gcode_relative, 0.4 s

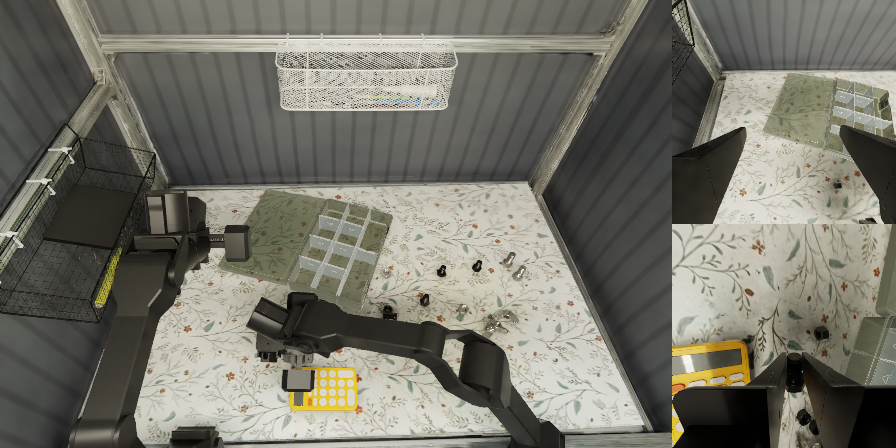R 227 142 72, 34 18 -92, 94 -5 34, 11. L 349 297 292, 76 -2 -65, -2 -100 1, 86. Camera -116 66 887, 63 -1 -77, -2 -100 0

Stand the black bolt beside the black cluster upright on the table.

T1 G91 G1 X-0.4 Y22.4 Z-2.8 A8.6 B-2.4 C-2.8 S0.0
